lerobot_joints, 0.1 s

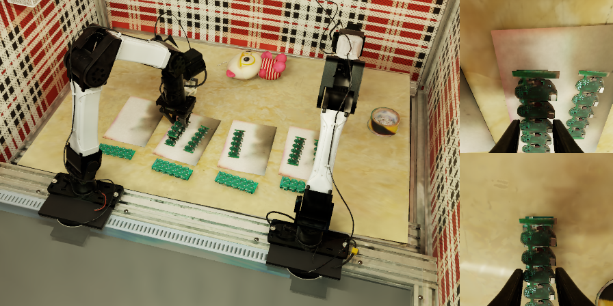R joints -2 140 126 -62 -2 -13, 534 -309 56, 23 3 -97, 19 -98 2, 33. L joints -30 106 71 -52 0 -21, 294 136 46, 4 -2 -100, -15 -99 1, 33. Camera -705 -290 1068, 66 18 -73, 26 -97 0
{"right_j1.pos": -1.6, "right_j2.pos": 140.0, "right_j3.pos": 126.3, "right_j4.pos": -61.9, "right_j5.pos": -2.2, "right_j6.pos": -12.6, "right_grip.pos": 38, "left_j1.pos": -30.3, "left_j2.pos": 106.0, "left_j3.pos": 70.9, "left_j4.pos": -51.9, "left_j5.pos": -0.2, "left_j6.pos": -21.4, "left_grip.pos": 37}

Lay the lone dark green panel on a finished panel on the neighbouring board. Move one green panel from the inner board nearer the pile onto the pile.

{"right_j1.pos": -1.9, "right_j2.pos": 142.5, "right_j3.pos": 127.5, "right_j4.pos": -61.5, "right_j5.pos": -3.1, "right_j6.pos": -13.2, "right_grip.pos": 26, "left_j1.pos": -30.3, "left_j2.pos": 107.7, "left_j3.pos": 69.7, "left_j4.pos": -51.6, "left_j5.pos": -0.2, "left_j6.pos": -21.4, "left_grip.pos": 25}
